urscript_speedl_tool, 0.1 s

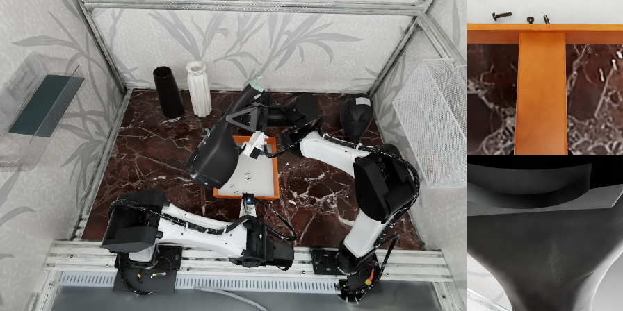R -11 489 420, -97 -18 -17, 24 -62 -75, 43. L 40 749 217, 1 79 61, 100 1 -2, 28. Camera 832, 0 85 53, 100 0 0

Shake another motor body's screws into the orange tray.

speedl(in_tool([0.000, 0.000, 0.000, -0.01, 0.04, 0.00]), a=5) # right
rq_move(255) # right
speedl(in_tool([0.000, 0.000, 0.000, 0.00, 0.00, 0.00]), a=5) # left
rq_move(255) # left
